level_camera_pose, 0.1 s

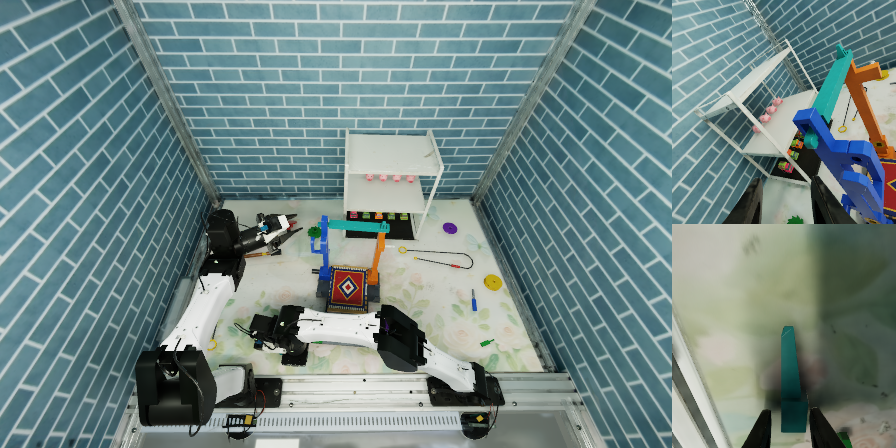R -106 873 219, -1 100 0, 5 0 100, 28. L -106 570 467, 86 6 50, 40 53 -75, 35. Camera 892, 0 78 63, 100 0 0
R473718305499600500505500600028 L473642367586506550540553425035

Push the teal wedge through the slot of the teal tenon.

R474718305499600500506501600024 L474642367586506550540552425035
